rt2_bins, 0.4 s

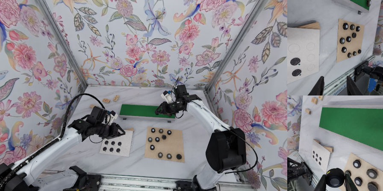R 368 -100 180, 14 70 -70, 25 -70 -66, 29. L 225 114 154, 17 -64 -75, 1 -76 65, 37. Camera -44 -36 809, 65 4 -76, 6 -100 -1

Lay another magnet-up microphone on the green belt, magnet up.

0 151 116 110 92 125 132 194 124 136 101 155 133 133 155
